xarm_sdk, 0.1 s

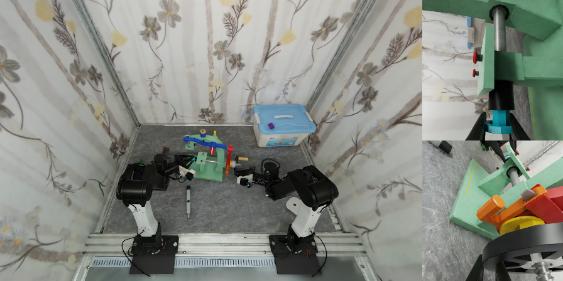R 320 -82 70, 42 86 -27, 68 -10 73, 13. L 388 163 109, 57 -81 -16, -21 4 -98, 24. Camera -126 60 897, 63 0 -78, 0 -100 0
right.set_servo_cartesian([319.6, -81.5, 69.7, 110.6, -39.2, 140.6])
right.set_gripper_position(115)
left.set_servo_cartesian([388.2, 162.7, 108.6, -99.2, -8.6, -143.5])
left.set_gripper_position(209)

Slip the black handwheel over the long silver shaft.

right.set_servo_cartesian([320.2, -82.8, 69.6, 110.7, -39.2, 140.6])
right.set_gripper_position(0)
left.set_servo_cartesian([386.3, 159.9, 108.7, -99.1, -8.9, -144.9])
left.set_gripper_position(94)
